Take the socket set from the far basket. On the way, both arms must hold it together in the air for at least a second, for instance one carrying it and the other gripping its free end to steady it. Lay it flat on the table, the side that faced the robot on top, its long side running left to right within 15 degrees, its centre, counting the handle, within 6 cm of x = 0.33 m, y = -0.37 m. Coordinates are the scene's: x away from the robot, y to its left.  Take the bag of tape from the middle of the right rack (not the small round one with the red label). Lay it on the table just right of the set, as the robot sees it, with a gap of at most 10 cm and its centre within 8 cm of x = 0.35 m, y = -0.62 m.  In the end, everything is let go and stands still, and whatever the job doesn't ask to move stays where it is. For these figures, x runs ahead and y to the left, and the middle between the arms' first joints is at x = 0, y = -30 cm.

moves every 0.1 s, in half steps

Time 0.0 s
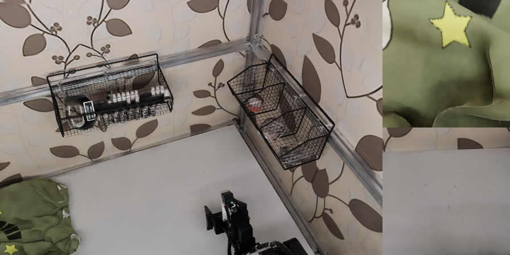C548 R518767401472530591596501529094 L364780348442554562575505566093

L505472504506506502500
L512446508511510504500
L520402515520518509500
L527370519527524513500
L538358527527528513500
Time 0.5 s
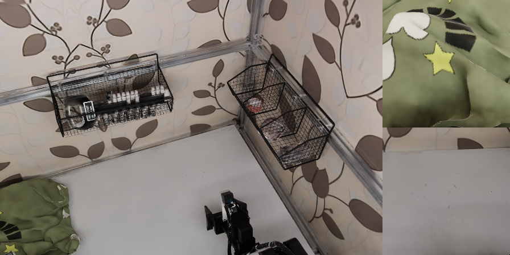C548 R518767401472530591596501529094 L366766349445544571579500561093

L549358537525530514500
L565356559524530516500
L577352573526528517500
L585348580528526518500
L582344577530522518500
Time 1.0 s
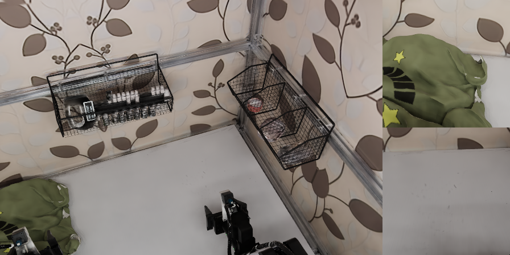C548 R518767401472530591596501529094 L380743360458530586590498544093

L578340578532518519500
L576344577530516518500
L576346577530516518500
L576340577532516519500
L571348584534514517500
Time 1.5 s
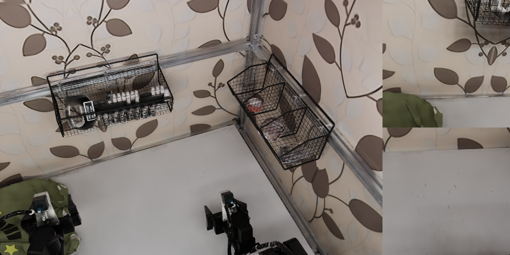C548 R518767401472530591596501529094 L399715378472510596596501528093

L567356591534512517500
L558376601535510516500
L549388607536508514500
L546394610536506512500
L546394610539508510500
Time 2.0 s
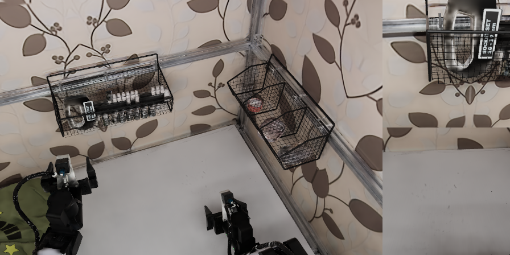C548 R518767401472530591596501529094 L410701402478495597597506522093

L544398592537508508500
L537404575534508507500
L526420538528506505500
L517434512522504505500
L512448495516502503500
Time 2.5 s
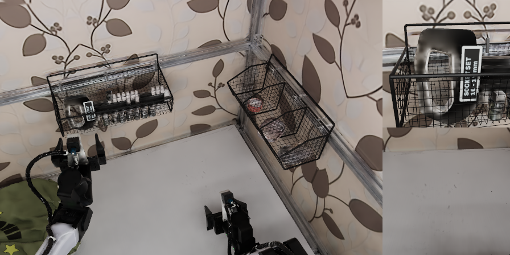C548 R518767401472530591596501529094 L414694415481485597598507521093

L510452495514502502500
L510452495515502501500
L508454496515502501500
L508460496513502500500
L505476497508502501500
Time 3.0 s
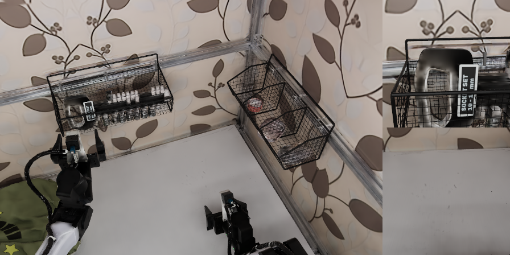C548 R518767401472530591596501529094 L415688414481480596598506520093

L504492499
hold
L501504503
L501506503
L499506502
L499504502
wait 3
L494492519
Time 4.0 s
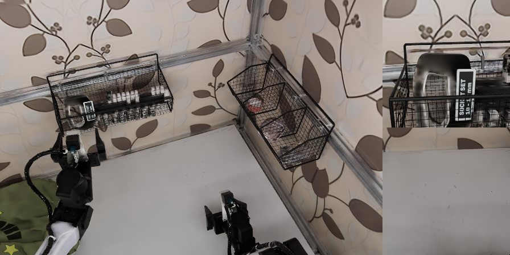C548 R518767401472530591596501529094 L416688414482478596598506520093

L490482537
L481470563
L477470579
L467480582494498500500
L466496579489498501500
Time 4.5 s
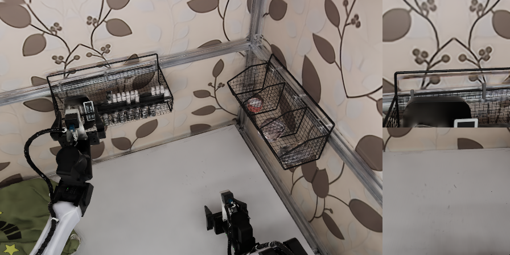C548 R518767401472530591596501529094 L415677427483472594598505520093

L473512571487500500500
L478520567485500499500
L481526557485500499500
L479528550486500498500
L480536536486500498500
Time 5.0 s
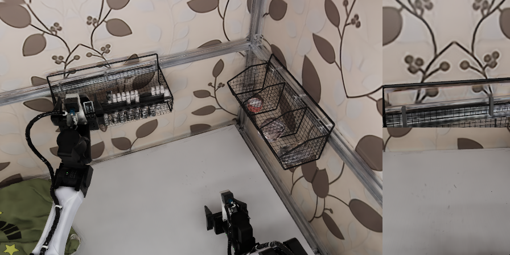C548 R518767401472530591596501529094 L413676438483472595598506519093

L481540525486498498500
L482544515488498498500
L484538510492498498500
L484536505492498498500
L484536503492498498500
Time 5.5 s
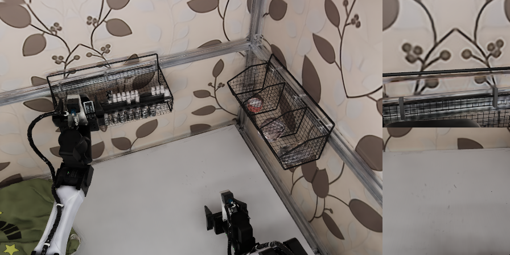C548 R518767401472530591596501529094 L412680440483474595598506519093

L489526501492500498500
L489528501488500498500
L489526503487500500500
L489526503485498499500
L489526503485498499500
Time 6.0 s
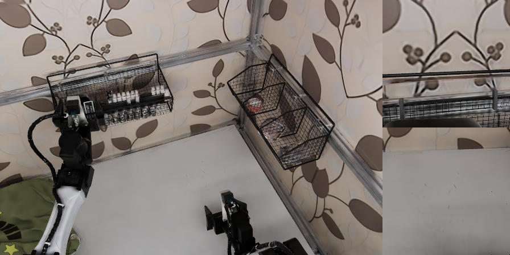C548 R518767401472530591596501529094 L412680440483472594598505519093

L489526501485498499500
L489526501485498499500
L489524503487498500500
L490522505489498501500
L490520505493498502500
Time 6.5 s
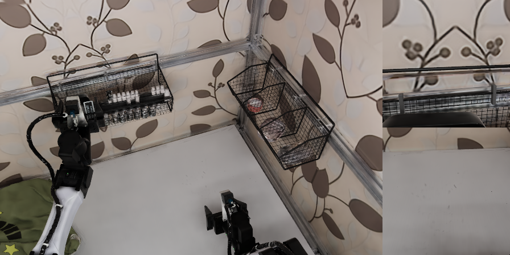C548 R518767401472530591596501529094 L412681440484475596598505518093

L490518505494498500500
L489518507496496501500
L491516508
L492516506
L492516506
L494516506
L494516506
L494514506
L494514506
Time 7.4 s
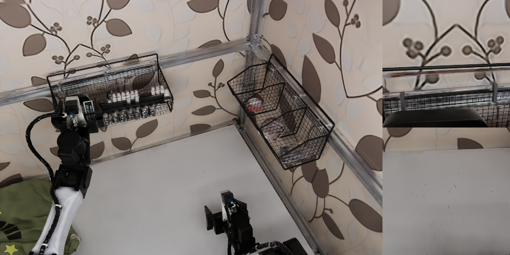C548 R518767401472530591596501529094 L411681440484476596598505518093

L496514505
L498512506
L500512506
L502512507
L502512507
L503512505
L503510505
L503510505
L503510505
L503510505
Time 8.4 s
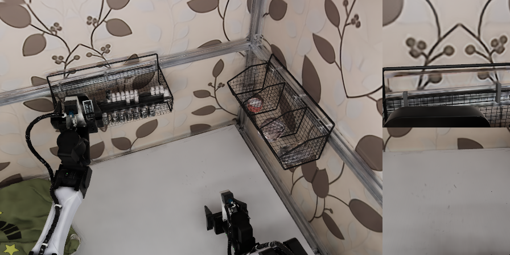C548 R518767401472530591596501529094 L411681440482476595598505519093

L503510505
L503510505
L503510503
L503510503
L503510503
L503508503
L503508503
L503508503
L503508503
L503508503
L503508503496502501460
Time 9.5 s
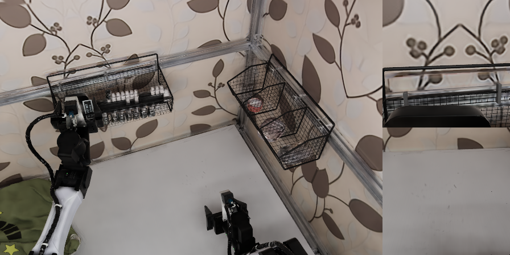C548 R518767401472530591596501529094 L410682440482476595598505520087

L503508503496502501460
L505506504496502501460
L506506502497502501460
L506506502497502501460
L504506501
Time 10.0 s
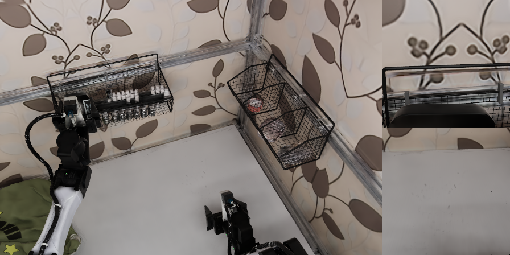C548 R518767401472530591596501529094 L410682440482476595598505520081

L504506501
L504506501
L504504501
L504504501
L504504501
L504504501
L504504501
L504504501
L504504501
L504504501
L504504501
L504504501
L502502501497500501514
L502500501497500501513
L502498501497502501512
L505486497
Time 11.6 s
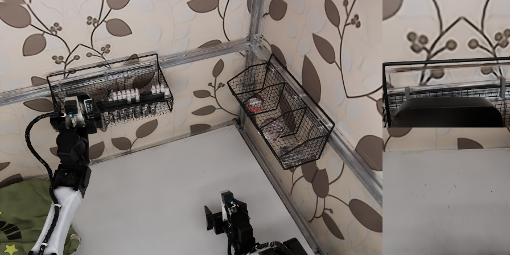C548 R518767401472530591596501529094 L410683440482478596598506520093

L504484501
L501482504
L502484507
L499486508505500497500
L499488504508500496500
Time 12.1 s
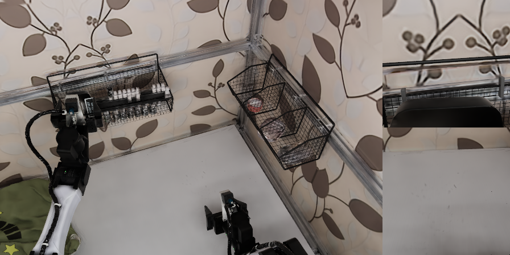C548 R518767401472530591596501529094 L410683442483480596598507518093

L497492501508498496500
L496492499508498496500
L496492499508498496500
L496492499506498496500
L497492497506498496500
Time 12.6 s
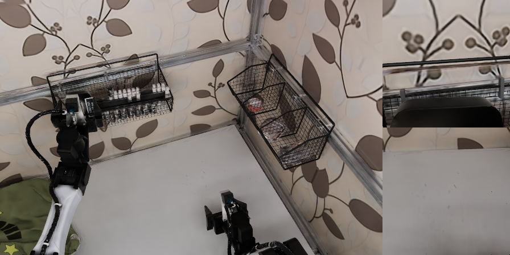C548 R518767401472530591596501529094 L410683442483479596598507518093

L496492499506498496500
L497492497506498496500
L497492497505500497500
L499492497
L499492497
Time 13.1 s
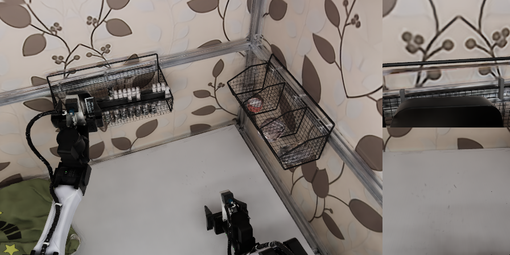C548 R518767401472530591596501529094 L410683442483478596598507518093

L499492497
L499492497
L499492497
L499492497
L499492497503500499460
L499492497503500499460
L495490496503498499460
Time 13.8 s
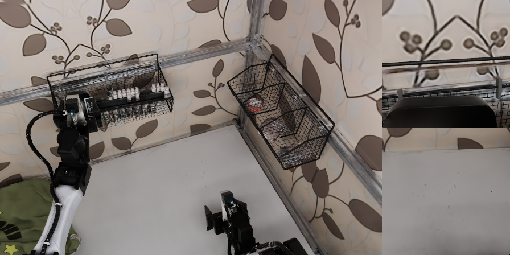C548 R518767401472530591596501529094 L410683442484478596598507518084

L495492496503498499460
L495490496503498499460
L495490496
L495490496
L495492496
L497492497
L497492497
L497492497
L495492496
L495492496
L497492497
L497492497
L497492497
L497492497
L497492497
L499492497
L499492496
L501492492
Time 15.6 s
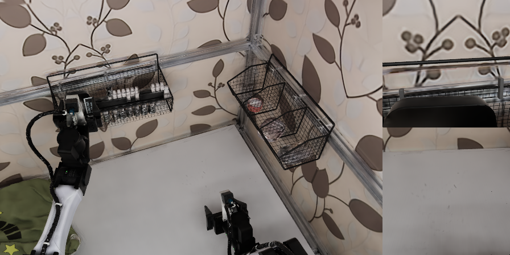C548 R518767401472530591596501529094 L410683442483478596598506518084

L502492488
L503494484
L507494479
L509492478
L511492478
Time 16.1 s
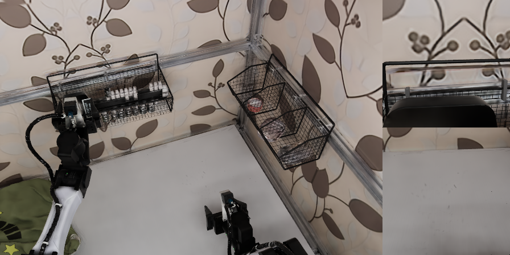C548 R518767401472530591596501529094 L409684441481476595598504520084

L515492480
L516492482497504503490
L518492485495506503490
L519490487495506503490
L519492487495506503490
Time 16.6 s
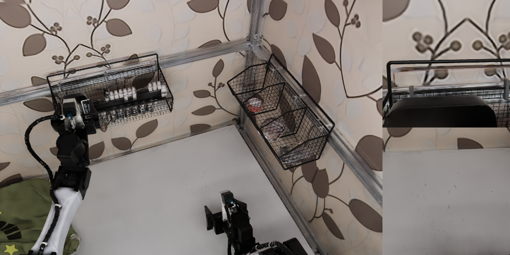C548 R518767401472530591596501529094 L408684440480476595598504521084

L519490487495506503490
L519492487495506503490
L520492490497506503490
L517492493497506501490
L514492496
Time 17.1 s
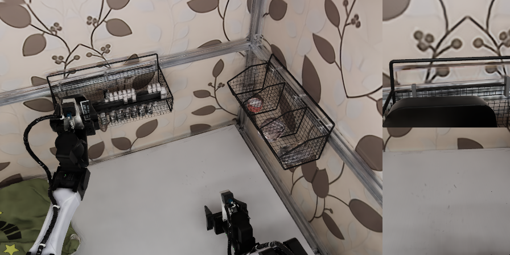C548 R518767401472530591596501529094 L408683439480478596598506521084

L513492498
L511492497
L511494497
L509494499
L509494499
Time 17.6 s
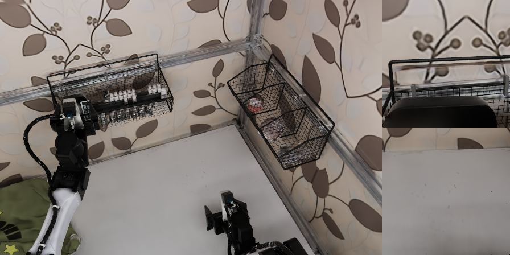C548 R518767401472530591596501529094 L409683439481479596598506521084

L509494499
L509494499
L507494498
L507494498
L507494498
L506494500
L506494500
L506494500
L506494500
L506494500
L504494499
L504494499
L504494499
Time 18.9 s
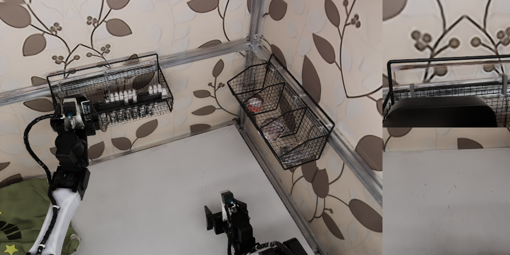C548 R518767401472530591596501529094 L409683439481479596598506521084

L504496499
L503496499
L500496500
L500496500
L498494499
L498494499
L498494499
L498496499
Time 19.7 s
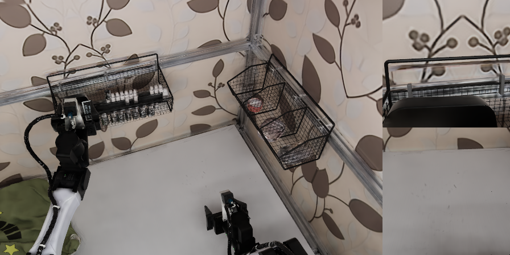C548 R518767401472530591596501529094 L410683439482479596598506520084

L498494499504500501514
L498496499504500501510
L498494499504500501509
L494492498503496505500
L488492498504494506500
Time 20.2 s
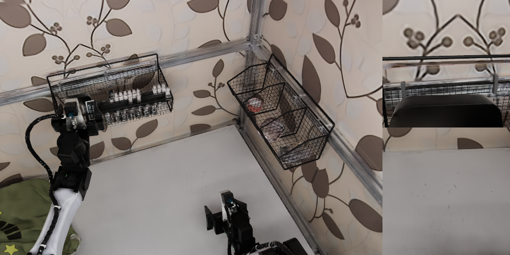C548 R518767401472530591596501529094 L411684439484480597598503517093

L486492498504494506500
L486484498504494506500
L486478498503494505500
L486470498503496503500
L486464498504496501500
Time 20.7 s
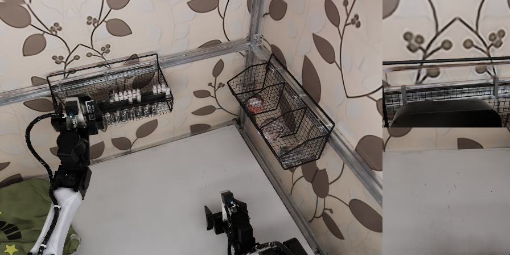C548 R518767401472530591596501529094 L411682439484479596598505518093

L483470501
L481482506
L480496510
L482506515495496503500
L482510511495496503500
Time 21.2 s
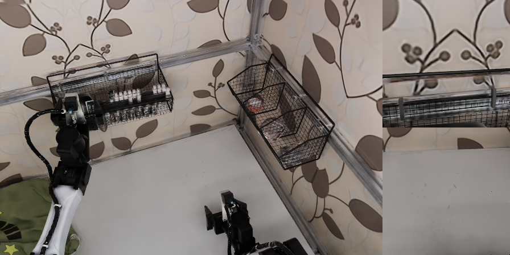C548 R518767401472530591596501529094 L412679440484477596598505517093

L482508505
L479510500
L480512498
L478512495
L478516495496494501500
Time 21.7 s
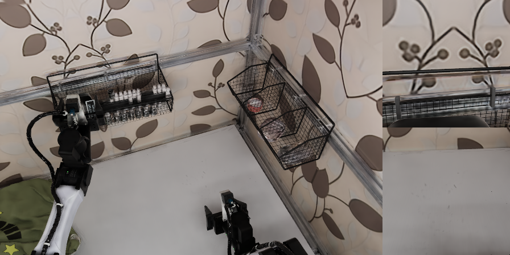C548 R518767401472530591596501529094 L412681441485474596599504517093

L478516495493494502500
L478514497491494501500
L477514499489494503500
L479514500489494503500
L479514500489494503500
L479514500489494503500
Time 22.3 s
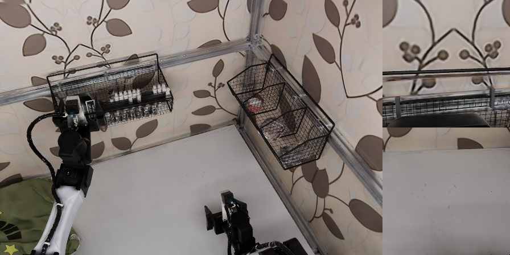C548 R518767401472530591596501529094 L412681441485473595599504517093

L479514500489494503500
L479514500489494503500
L481514500491494501500
L483512501494494500500
L487510502
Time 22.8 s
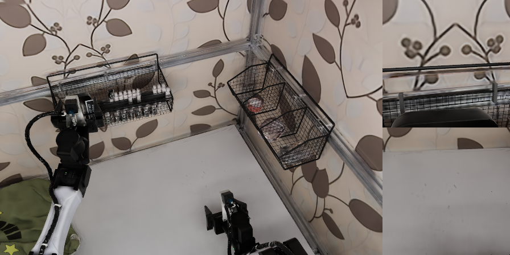C548 R518767401472530591596501529094 L411681440485477596598505517093

L491510503
L492508504
L493508502
L495508503
L497508503
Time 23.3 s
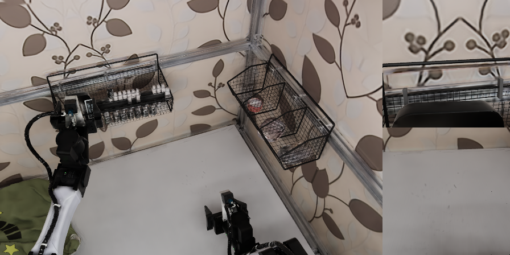C548 R518767401472530591596501529094 L410683440483479596598506519093

hold
hold
L500498500502500501460
L500498500502500501460
L502498501503500499460
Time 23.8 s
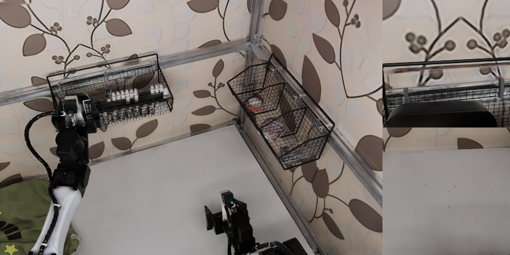C548 R518767401472530591596501529094 L410683441483479596598506519083

L502498501503502499460
L502498501503502499460
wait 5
L502492501506500502490
L502486501508500502490
L503478499511500504490
L503470497515500505490
L503460497521500507490
L504452495523502507490
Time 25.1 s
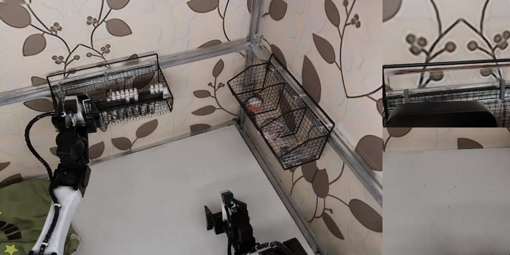C548 R518767401472530591596501529094 L409683441483477596598506519083

L505442491527502509490
L507434485529502509490
L511426480532502511490
L513416473536502512490
L513408466540502513490
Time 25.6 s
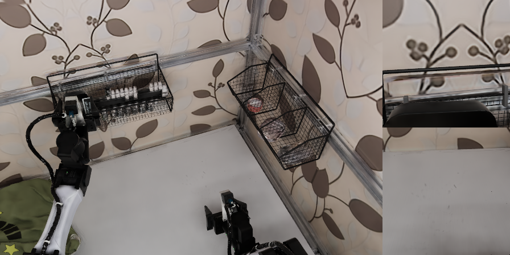C548 R518767401472530591596501529094 L409682443483471594598507520083

L515398461542502514490
L517390453546502515490
L517382447549502516490
L520374439551502517490
L519370435554502515490
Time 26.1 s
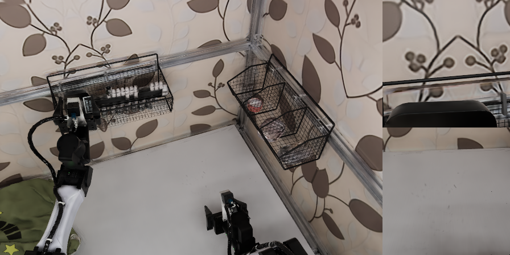C548 R518767401472530591596501529094 L410681443485464592597511520083

L519366428553502513490
L517372430549502510490
L518366426550502508490
L517372428547504505490
L518366424549504503490
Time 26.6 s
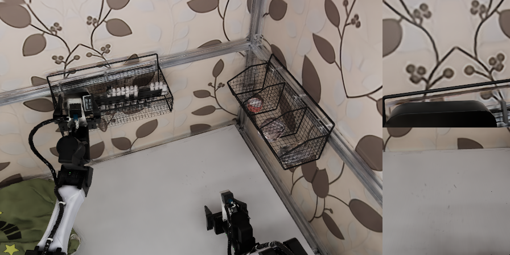C548 R518767401472530591596501529094 L411678442486458590596515522083

L518368424547506503490
L518370426548506501490
L518372426546506500490
L516372425546506500490
L517374428544506500490
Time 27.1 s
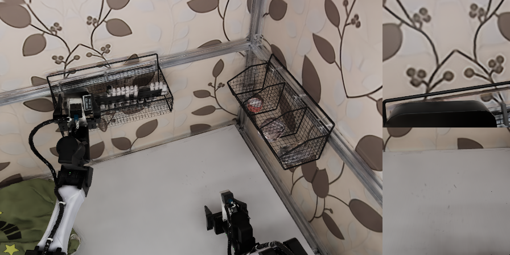C548 R518767401472530591596501529094 L411677441487457589596517522083

L517374428544506500490
L517368421547506498490
L514376425546508496490
R494486506503498505500 L510380423546506494490
R485472514505494510500 L509380421546506496490
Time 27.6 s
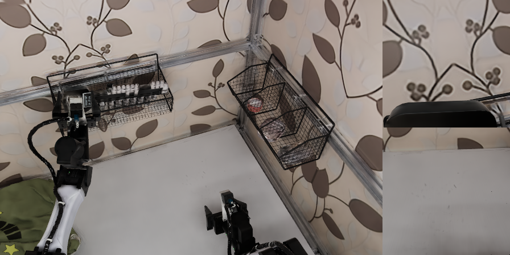C548 R518767401472530591596501529094 L412673439490452587596520522083

R478454522510492514500 L511372415547506496490
R477456520510492514500 L508376416546506494490
R483468513507494511500 L507380420544506493490
R481464515508494513500 L509376415545506491490
R483468513506494513500 L508378416545504491490
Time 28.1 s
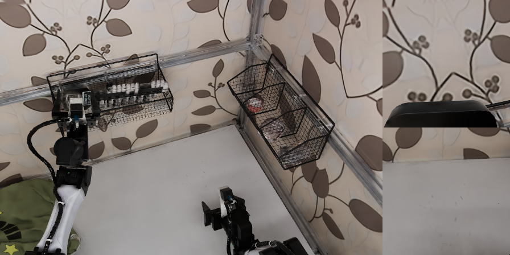C548 R515762403468525591595505532094 L413670438491449585595521522083

R476448522511490518500 L509374413544504493490
R482456517510492516500 L509378415544506493490
R474442521513490519500 L510376411544506493490
R480456517510492514500 L509382415542506493490
R486464512509494511500 L507384414541506490490
